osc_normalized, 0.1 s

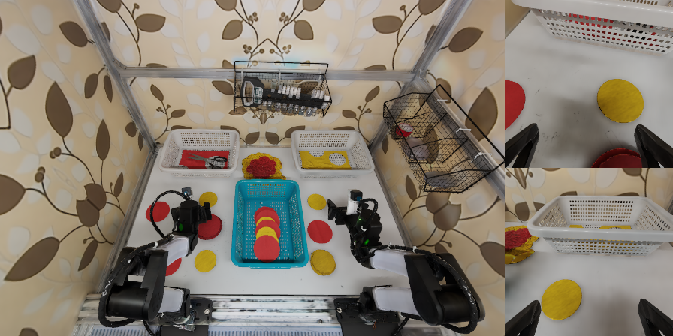R 351 -280 113, 96 7 -29, 7 -100 -1, 93. L 354 307 72, 81 17 -57, 19 -98 -1, 93. Camera -99 76 900, 62 -1 -79, -1 -100 0

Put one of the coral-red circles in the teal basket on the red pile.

[0.014, 0.019, -0.013, -0.023, 0.052, 0.044, -1.00, -0.038, -0.064, 0.052, -0.015, 0.038, -0.009, -1.00]
